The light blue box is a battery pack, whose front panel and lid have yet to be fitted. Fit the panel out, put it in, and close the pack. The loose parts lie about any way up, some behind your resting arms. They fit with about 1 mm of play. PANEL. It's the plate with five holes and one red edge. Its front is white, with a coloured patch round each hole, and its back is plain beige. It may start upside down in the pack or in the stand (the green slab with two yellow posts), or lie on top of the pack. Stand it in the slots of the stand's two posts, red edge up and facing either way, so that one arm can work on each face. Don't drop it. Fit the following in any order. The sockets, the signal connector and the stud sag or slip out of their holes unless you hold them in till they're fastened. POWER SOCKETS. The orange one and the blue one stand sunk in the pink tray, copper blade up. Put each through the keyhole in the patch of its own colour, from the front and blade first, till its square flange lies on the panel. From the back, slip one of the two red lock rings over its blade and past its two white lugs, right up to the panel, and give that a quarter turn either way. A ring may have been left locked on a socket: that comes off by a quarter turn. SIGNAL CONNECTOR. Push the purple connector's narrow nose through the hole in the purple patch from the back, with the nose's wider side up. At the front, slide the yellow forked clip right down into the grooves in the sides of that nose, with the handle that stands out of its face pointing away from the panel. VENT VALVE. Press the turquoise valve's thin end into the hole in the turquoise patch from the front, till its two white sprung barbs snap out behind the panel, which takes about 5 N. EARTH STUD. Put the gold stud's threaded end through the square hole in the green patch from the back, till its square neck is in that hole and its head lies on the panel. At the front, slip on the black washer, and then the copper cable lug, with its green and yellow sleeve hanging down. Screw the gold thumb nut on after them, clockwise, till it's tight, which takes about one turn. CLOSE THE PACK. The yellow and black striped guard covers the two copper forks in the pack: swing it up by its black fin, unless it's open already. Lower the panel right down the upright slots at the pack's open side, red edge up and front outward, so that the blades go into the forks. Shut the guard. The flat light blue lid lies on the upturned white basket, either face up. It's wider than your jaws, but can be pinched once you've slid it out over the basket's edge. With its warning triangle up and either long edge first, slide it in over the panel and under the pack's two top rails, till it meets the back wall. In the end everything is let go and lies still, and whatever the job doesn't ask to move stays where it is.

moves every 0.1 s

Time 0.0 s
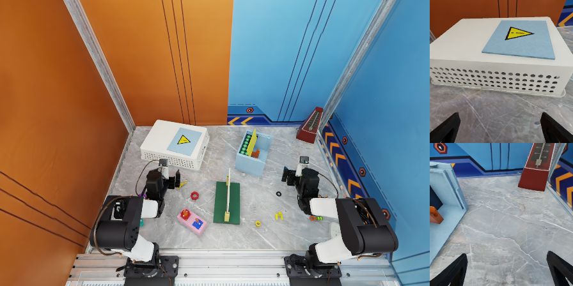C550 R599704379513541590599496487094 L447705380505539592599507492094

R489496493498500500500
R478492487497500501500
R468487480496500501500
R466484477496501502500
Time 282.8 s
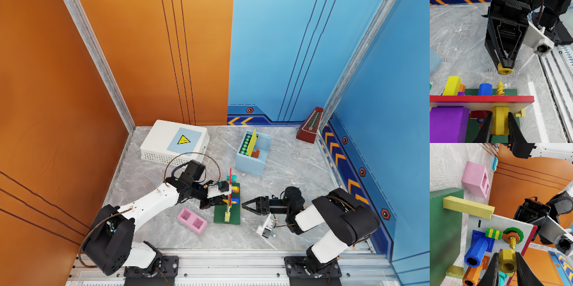C550 R530694330400508505491404473021 L513691332581559494493501400018

R500486505507500503490
R500488506506501503490
R500490505505501502490
R500492503504501502490
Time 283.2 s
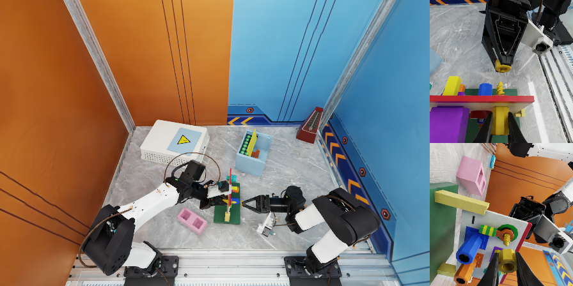C550 R530692331400506506493405469021 L513691332581559494493501400018

R500496502
R500497501
hold
hold
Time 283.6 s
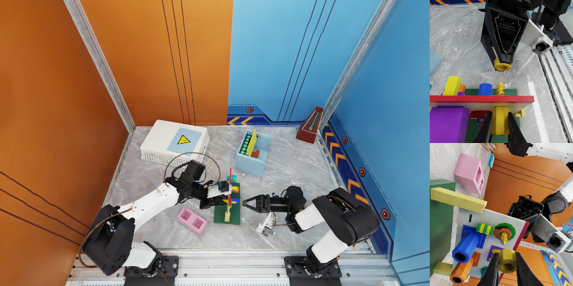C550 R530691331400505506493406468021 L513691332581559494493501400018

hold
R498502501500502501490
R495503502500503503490
R496505501499502502490
R494506501498502501490
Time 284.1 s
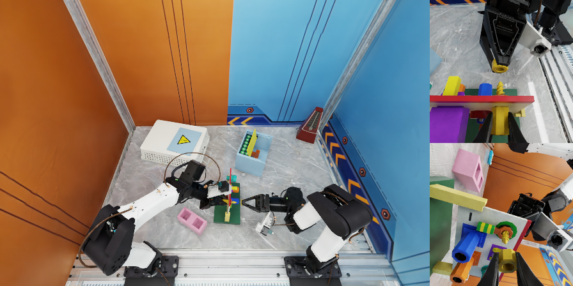C550 R529691332400503508495406467021 L513691332581559494493501400018

R493502500
R492504499
R492506501
R492506502
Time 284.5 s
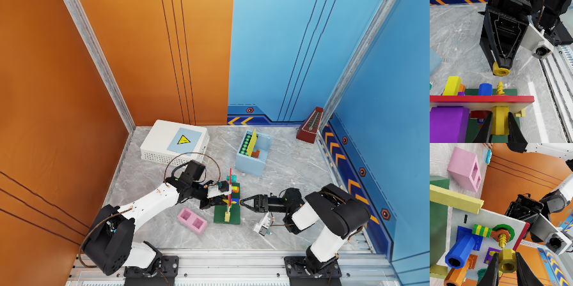C550 R527690332400502508496406466021 L513691332581559494493501400018

R494506502
R496506501
R498507501
R498507500
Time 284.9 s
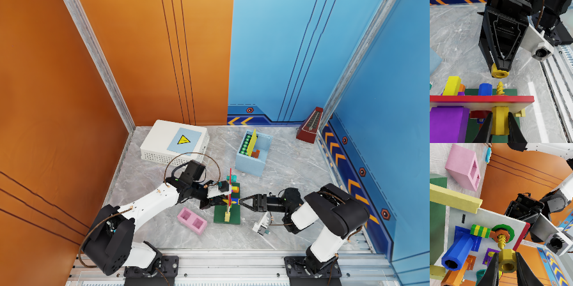C550 R527690332400501508496406466021 L513691332581559494493501400018

R498507500
R498507500
R498507500
R499505500
